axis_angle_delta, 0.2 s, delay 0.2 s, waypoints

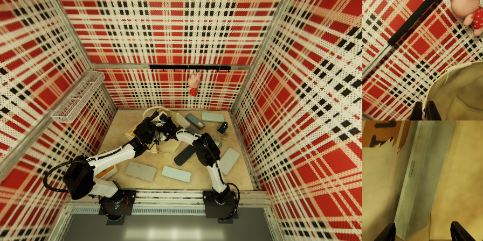R 413 91 87, 39 60 -70, 46 53 71, 56. L 396 85 338, 99 -15 8, -5 -71 -71, 5. Camera -121 -65 895, 64 0 -77, 1 -100 1

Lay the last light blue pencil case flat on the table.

right position: 1.1 2.5 -3.2; rotation: 0.18 0.98 -0.01 0.2; gripper: 5.6
left position: -0.1 -0.6 -0.8; rotation: 0.13 0.81 -0.57 1.6; gripper: 0.0
